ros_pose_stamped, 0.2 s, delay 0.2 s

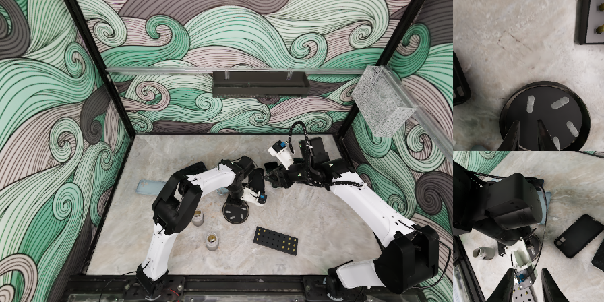R 314 -92 238, 31 69 -65, 70 -63 -34, 30. L 303 -1 45, -4 -24 -97, -95 30 -4, 20. Camera -135 62 908, 64 0 -77, 0 -100 0
right_pose: {position: {x: 0.3139, y: -0.0923, z: 0.2379}, orientation: {x: -0.854, y: -0.308, z: -0.291, w: 0.302}}
right_gripper: {position: 0.0297}
left_pose: {position: {x: 0.3033, y: -0.0014, z: 0.0449}, orientation: {x: 0.584, y: -0.803, z: 0.086, w: 0.084}}
left_gripper: {position: 0.0205}

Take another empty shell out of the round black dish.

right_pose: {position: {x: 0.3141, y: -0.0922, z: 0.2382}, orientation: {x: -0.854, y: -0.308, z: -0.292, w: 0.302}}
right_gripper: {position: 0.0305}
left_pose: {position: {x: 0.3042, y: -0.0051, z: 0.0375}, orientation: {x: 0.527, y: -0.839, z: 0.084, w: 0.100}}
left_gripper: {position: 0.0213}
